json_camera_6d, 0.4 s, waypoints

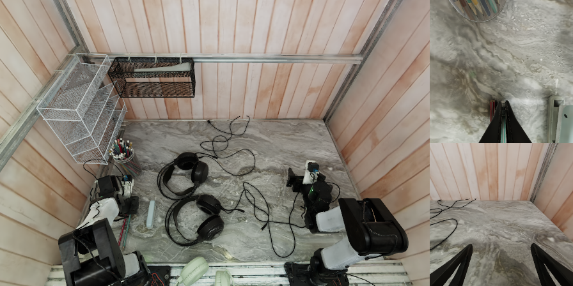R 363 116 918, 5 -63 77, 100 2 -5, 94. L -342 257 904, -2 27 96, 100 -1 2, 6. Camera 889, 0 -62 -79
{"right": {"position": [0.363, 0.116, 0.918], "rotation": [-0.018, -0.774, -0.632, 0.998, 0.020, -0.053], "gripper": 0.094}, "left": {"position": [-0.342, 0.257, 0.904], "rotation": [-0.011, -0.962, 0.274, 1.000, -0.007, 0.018], "gripper": 0.006}}

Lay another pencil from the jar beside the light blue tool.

{"right": {"position": [0.363, 0.116, 0.918], "rotation": [-0.018, -0.774, -0.633, 0.998, 0.020, -0.053], "gripper": 0.094}, "left": {"position": [-0.341, 0.258, 0.903], "rotation": [-0.011, -0.960, 0.278, 1.000, -0.008, 0.010], "gripper": 0.003}}
